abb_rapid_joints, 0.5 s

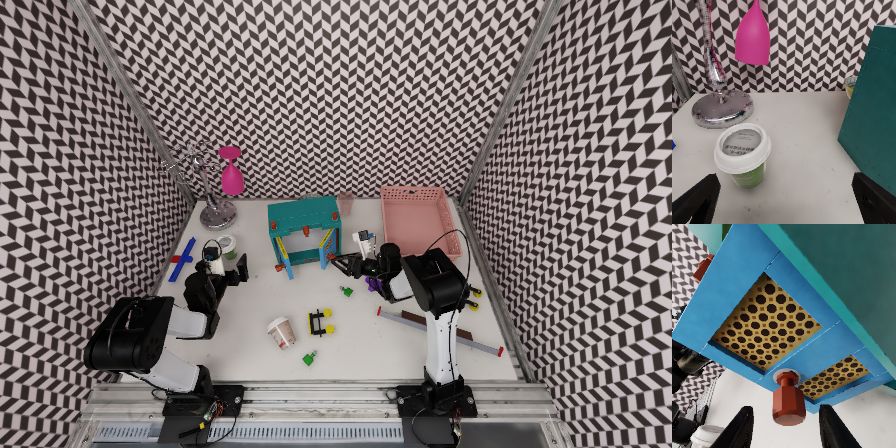R joints 17 119 43 66 -54 37, 380 -46 91, 32 94 -11, 64 -30 -71, 46. L joints 0 90 14 67 3 0, 376 297 118, 99 -4 -16, -4 -100 1, 93. Camera -119 -55 878, 64 1 -77, 0 -100 -1
T_ROB_R: MoveAbsJ [17.1,119.3,43.4,66.4,-53.7,37.3], vmax, fine, tool0;
T_ROB_R: g_MoveTo 46.0;
T_ROB_L: MoveAbsJ [0.0,89.8,14.1,67.0,2.7,0.3], vmax, fine, tool0;
T_ROB_L: g_MoveTo 93.0;

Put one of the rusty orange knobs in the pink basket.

T_ROB_R: MoveAbsJ [18.7,120.1,44.5,67.3,-50.6,37.8], vmax, fine, tool0;
T_ROB_R: g_MoveTo 45.4;
